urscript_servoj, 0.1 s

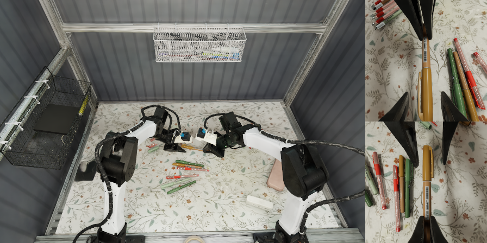R joints 23 108 73 -29 -29 -44, 363 -50 81, 15 62 -77, 97 -25 -1, 10. L joints -18 122 89 -40 47 85, 391 46 70, -5 -75 -66, -94 25 -22, 46. Camera -134 61 877, 64 -1 -77, -2 -100 -1
servoj([0.4064, 1.8772, 1.2809, -0.5066, -0.5135, -0.7700]) # right
rq_move(229) # right
servoj([-0.3179, 2.1281, 1.5502, -0.6969, 0.8258, 1.4800]) # left
rq_move(132) # left

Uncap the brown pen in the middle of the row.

servoj([0.4058, 1.8839, 1.2767, -0.5018, -0.5102, -0.7688]) # right
rq_move(239) # right
servoj([-0.3189, 2.1115, 1.5290, -0.6744, 0.8249, 1.4799]) # left
rq_move(131) # left
